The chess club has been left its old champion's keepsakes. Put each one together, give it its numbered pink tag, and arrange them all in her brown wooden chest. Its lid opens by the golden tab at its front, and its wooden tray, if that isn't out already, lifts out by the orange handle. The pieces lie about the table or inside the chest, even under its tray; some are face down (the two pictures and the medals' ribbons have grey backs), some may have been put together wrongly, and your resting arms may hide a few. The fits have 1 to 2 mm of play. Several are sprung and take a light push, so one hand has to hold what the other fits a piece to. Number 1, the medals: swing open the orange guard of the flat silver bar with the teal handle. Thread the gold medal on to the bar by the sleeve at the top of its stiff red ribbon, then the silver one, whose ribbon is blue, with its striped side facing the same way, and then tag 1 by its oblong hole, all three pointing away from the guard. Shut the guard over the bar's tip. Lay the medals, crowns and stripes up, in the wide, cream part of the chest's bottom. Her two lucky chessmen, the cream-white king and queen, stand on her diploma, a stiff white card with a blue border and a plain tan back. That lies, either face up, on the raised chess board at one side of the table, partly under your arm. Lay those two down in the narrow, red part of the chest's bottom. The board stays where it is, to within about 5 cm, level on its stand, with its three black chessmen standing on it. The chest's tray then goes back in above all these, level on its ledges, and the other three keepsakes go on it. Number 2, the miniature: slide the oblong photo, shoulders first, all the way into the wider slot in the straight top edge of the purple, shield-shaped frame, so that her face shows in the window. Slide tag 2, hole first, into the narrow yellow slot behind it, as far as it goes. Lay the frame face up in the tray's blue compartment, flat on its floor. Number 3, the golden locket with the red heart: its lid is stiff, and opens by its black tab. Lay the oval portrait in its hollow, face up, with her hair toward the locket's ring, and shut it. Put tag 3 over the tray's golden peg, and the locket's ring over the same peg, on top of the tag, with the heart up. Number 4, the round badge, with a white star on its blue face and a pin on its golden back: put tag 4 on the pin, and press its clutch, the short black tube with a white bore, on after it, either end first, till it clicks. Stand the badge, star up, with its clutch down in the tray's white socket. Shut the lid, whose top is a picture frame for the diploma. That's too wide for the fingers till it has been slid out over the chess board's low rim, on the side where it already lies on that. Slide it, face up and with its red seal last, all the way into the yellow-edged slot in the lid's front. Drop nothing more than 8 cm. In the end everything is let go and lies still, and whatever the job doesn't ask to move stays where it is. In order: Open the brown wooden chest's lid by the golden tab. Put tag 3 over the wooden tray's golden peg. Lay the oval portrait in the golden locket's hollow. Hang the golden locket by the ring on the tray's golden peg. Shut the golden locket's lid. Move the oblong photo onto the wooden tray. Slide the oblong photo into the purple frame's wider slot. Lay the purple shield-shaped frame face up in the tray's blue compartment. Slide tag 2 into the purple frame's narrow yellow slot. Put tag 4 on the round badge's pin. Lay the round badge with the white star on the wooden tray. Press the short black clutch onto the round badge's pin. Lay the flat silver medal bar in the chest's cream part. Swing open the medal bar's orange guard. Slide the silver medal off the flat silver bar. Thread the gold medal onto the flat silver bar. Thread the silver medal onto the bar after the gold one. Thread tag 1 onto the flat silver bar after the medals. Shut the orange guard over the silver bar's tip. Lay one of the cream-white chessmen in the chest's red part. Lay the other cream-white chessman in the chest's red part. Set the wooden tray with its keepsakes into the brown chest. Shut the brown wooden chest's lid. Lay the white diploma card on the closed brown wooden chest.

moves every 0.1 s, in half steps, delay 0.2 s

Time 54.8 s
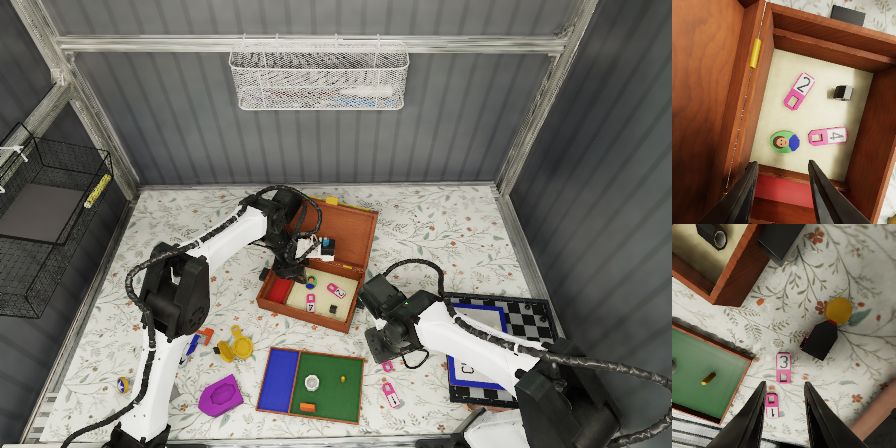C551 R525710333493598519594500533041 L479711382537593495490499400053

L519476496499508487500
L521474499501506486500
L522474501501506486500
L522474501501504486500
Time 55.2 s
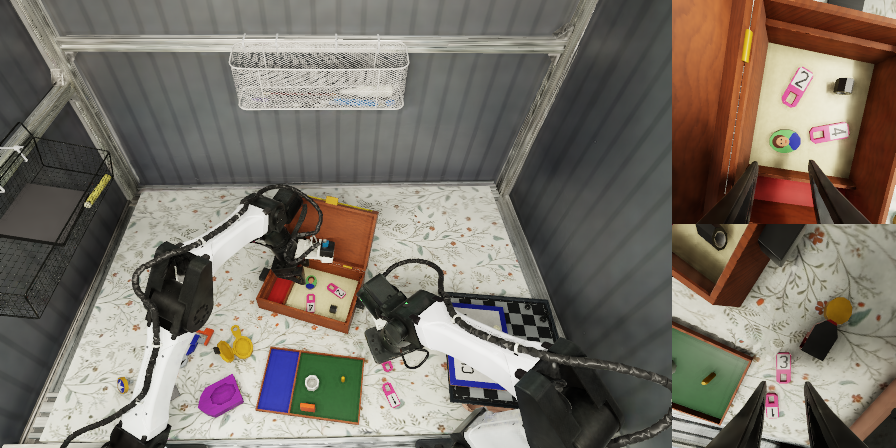C551 R525710333493598519594500533041 L479712382536593493487497401053

L520476502502504487500
L514484501499502491500
L509488499
L505492501
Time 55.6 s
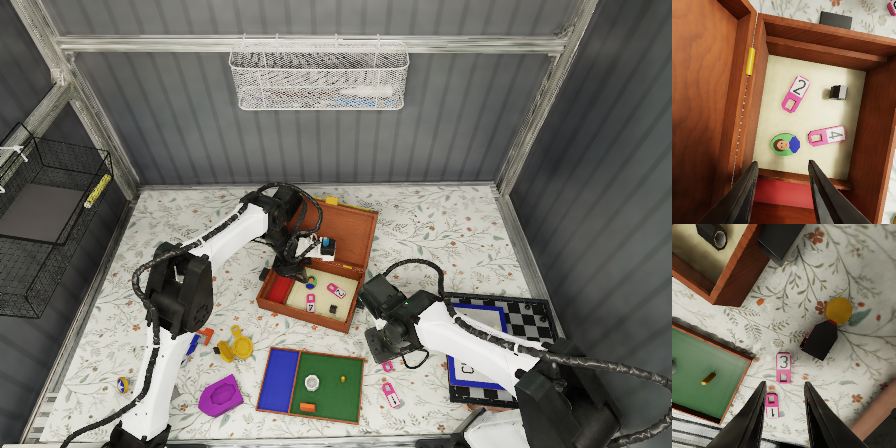C551 R525710333493598519594500533041 L481710382541591492485498401053

hold
hold
hold
hold
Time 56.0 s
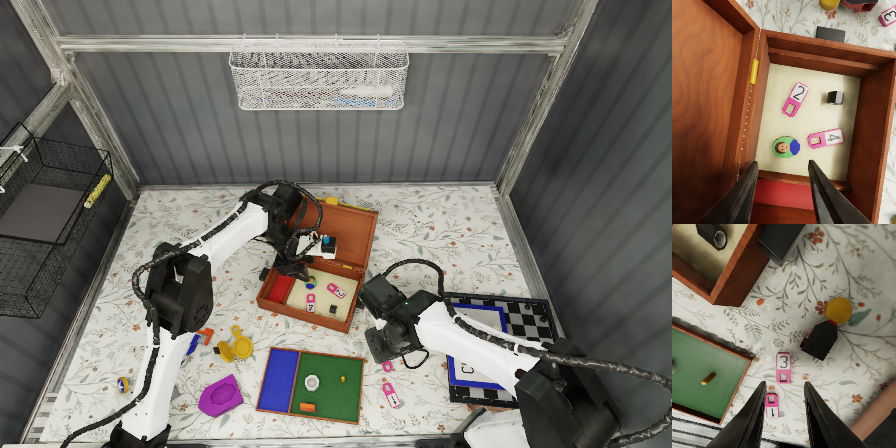C551 R525710333493598519594500533041 L482708382542590492485498401053

hold
R500518496 L504522495501498502500
R500534496500502500500 L510540489
R498532497 L507540489
R493532504 L504524495
R489534509505504504500 L507506500504496500500
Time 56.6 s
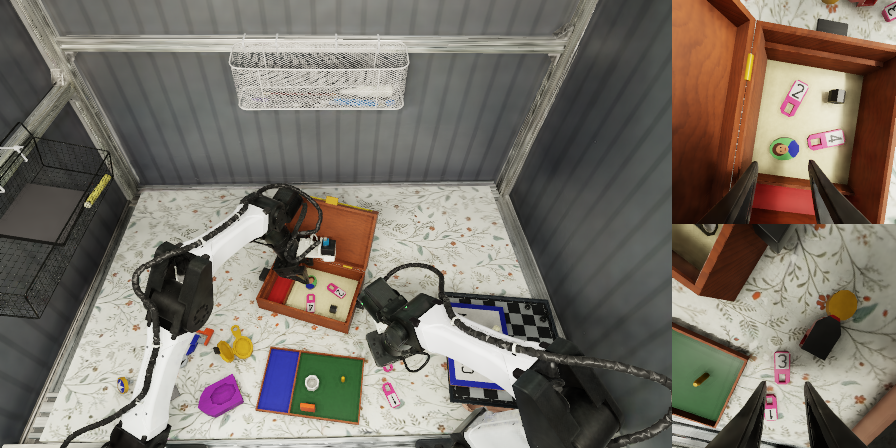C551 R527713331494598517594500533041 L481713381541591490485496401053

R491532508 L506504499
R491530505 L504512495
R489524509 L504514495
R489518509 L504510495
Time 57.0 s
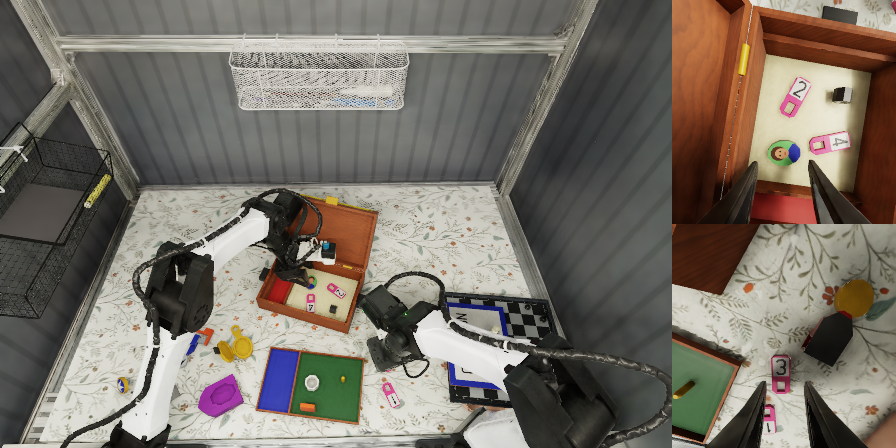C551 R527717331494598518595500533041 L481714381542590492486497401053

R492520507 L502510499
R492520507 L502512499
R493520504 L501514497
R493516504 L501516497
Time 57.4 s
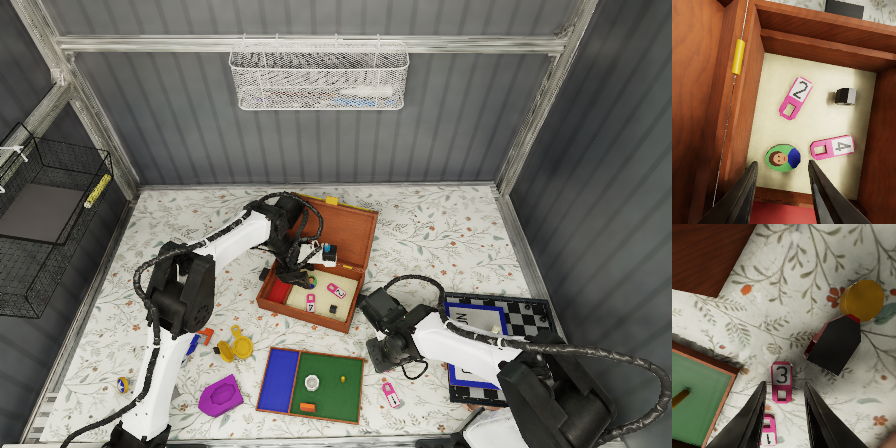C551 R526720332493598519595501532041 L482716381542590492486498401053

R493510504 L502518499
R493506504 L502518499
R495506503 L501516497
R495506503 L500514496
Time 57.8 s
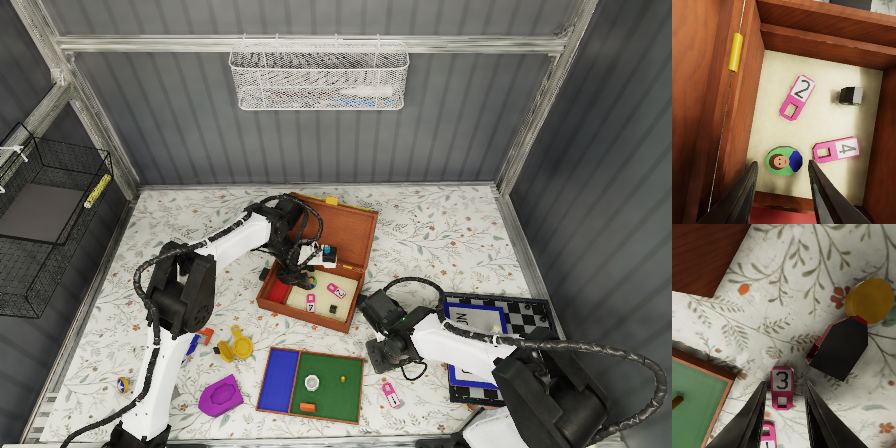C551 R526721332493598520595501532041 L482717381543590493486498401053

R495506503 L500512496
R497506502 L499512494
R497506502 L499512494
R497506502 L499510494
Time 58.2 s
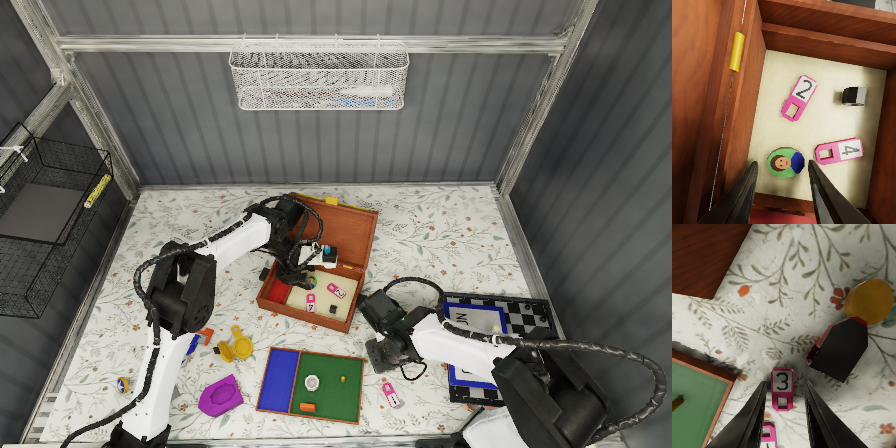C551 R526721332493598520595501532041 L482718381543590493486499401053

R497506502 L499506498
R497506502 L497504502
R497506502 L497502502
R497506502
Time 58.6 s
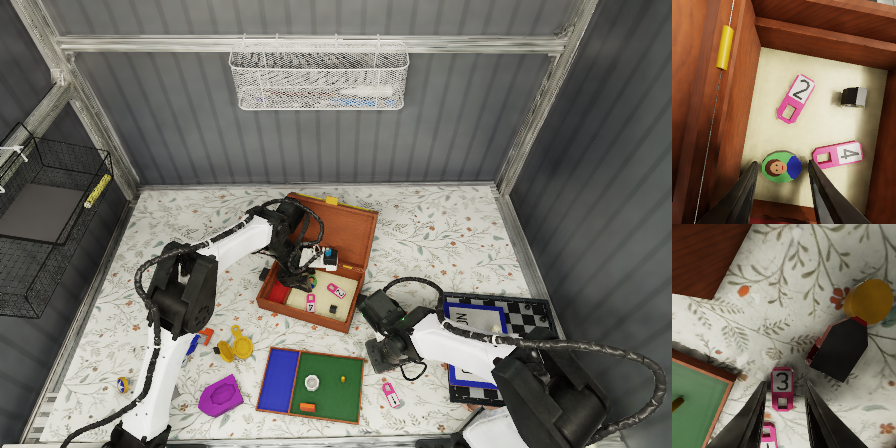C551 R526721332493598520595501532041 L482719381542590492487498401053

R497506502500500500460 L498500501501500502460
R497506502500500500460 L498500501500500500460
R499506498499500498481 L500500500500500500462
R499506498499500498481 L500500500500500500462
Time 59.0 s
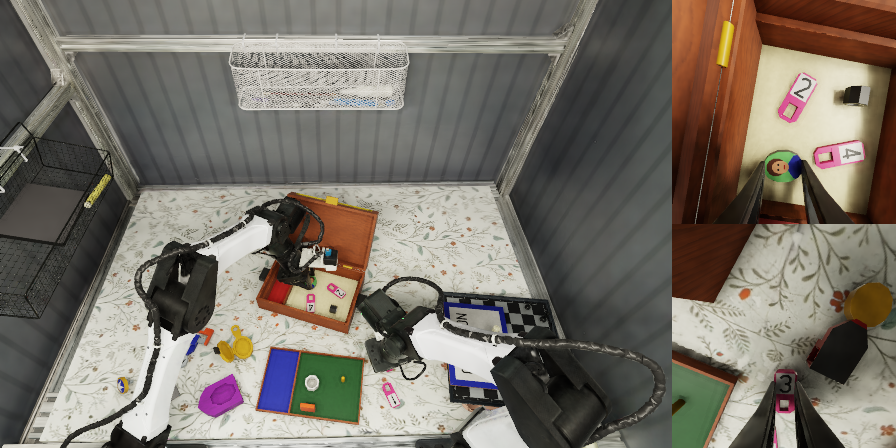C551 R525721332492598520595501532021 L482719381541591493487498401038

R499506498499500498481 L500500500500500500462
R499506498
R499506498
R499506498
R499506498
R499506498
R499506498
R499506498
R499506498
R499492498 L499484498
R499478498 L497470499
R492456495 L489444490500496500490
R487434494 L481418483502492499490
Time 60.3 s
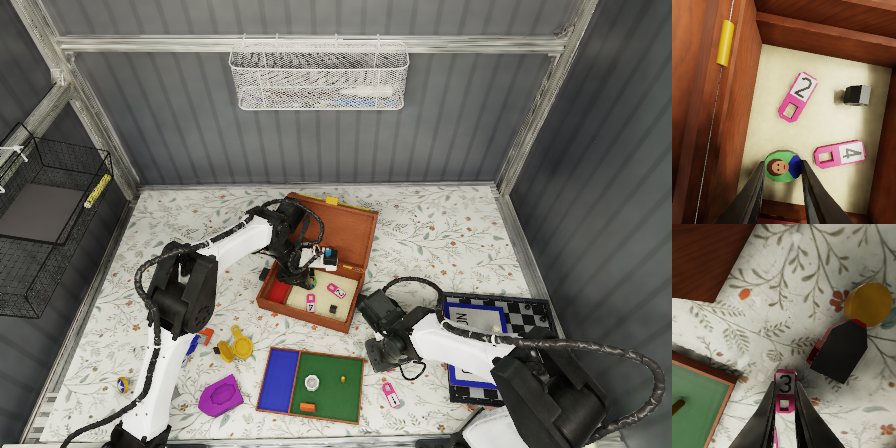C551 R525721332493598520595500531021 L482719381541591493487498401038

R457416490501496502490 L461394462503482498490
R439408483501494502490 L446378444505474497490
R429432475497494499490 L442388437505470497490
R437458472496496498490 L443406450507468496490
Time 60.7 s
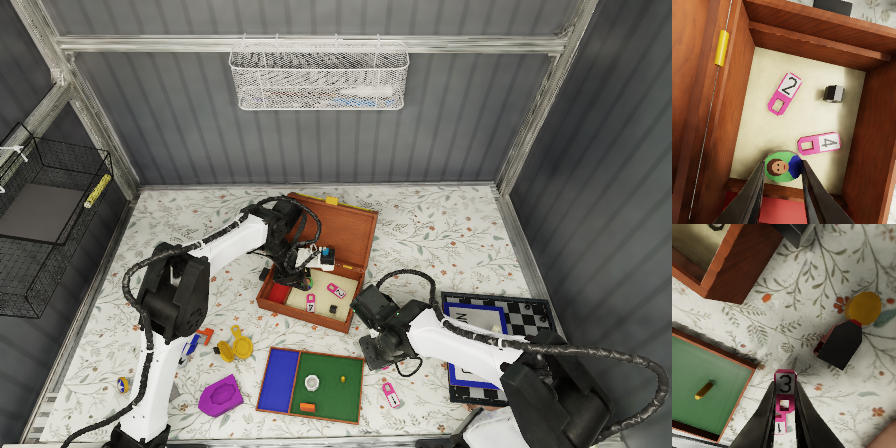C551 R518712331491598520593502536021 L478710373540591493492495400038

R450486474496500493490 L447432457505468497490
R453508476496500493490 L446458455505468497490
R449518484 L445468454505466497490
R447522492502502499490 L446470455508468498490
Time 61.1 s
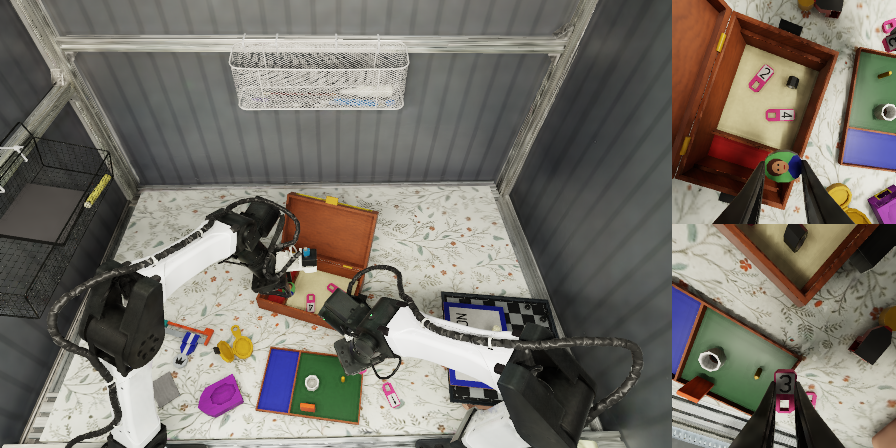C551 R507709325491598516591502541021 L469700363541591498507495400038

R460508503505502501490 L447480462510468497490
R473492514508504505490 L448494463511468496490
R483480519510504506490 L449506465510468497490
R488478519509502504490 L453518467510470497490
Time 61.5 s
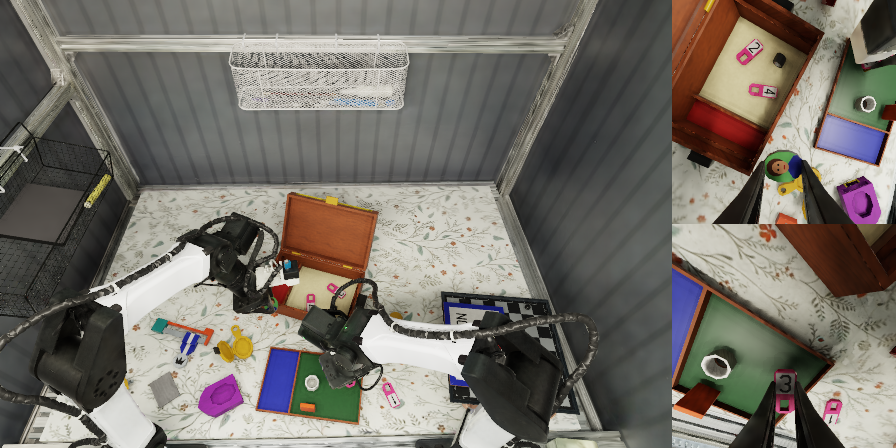C551 R502715322493599513591501541021 L459699352540592504522495403038

R491478517508502502490 L457522474511470496490
R490480515506502503490 L462524479511472496490
R495484512505502501490 L474510495511480496490
R500490504 L481506504514484496490
